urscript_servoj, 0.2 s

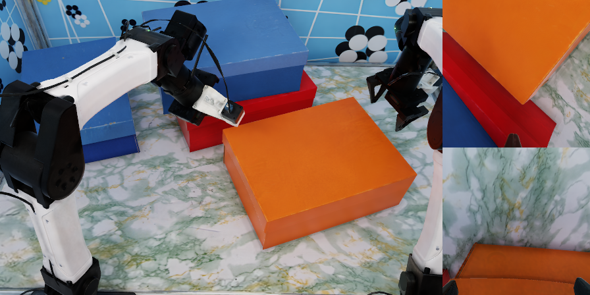R joints -4 122 113 -77 -2 61, 427 -328 119, 6 3 -100, -91 -42 -6, 90. L joints -27 99 88 -52 17 95, 350 69 181, 24 -46 -86, -74 48 -47, 0. Camera -262 38 791, 65 2 -76, 2 -100 0
servoj([-0.0651, 2.1290, 1.9663, -1.3474, -0.0384, 1.0706]) # right
rq_move(12) # right
servoj([-0.4760, 1.7240, 1.5368, -0.9095, 0.3028, 1.6663]) # left
rq_move(255) # left

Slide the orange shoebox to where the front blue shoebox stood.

servoj([-0.0165, 2.1768, 1.9878, -1.4172, -0.0543, 1.1930]) # right
rq_move(13) # right
servoj([-0.4760, 1.7285, 1.5399, -0.9140, 0.3028, 1.6668]) # left
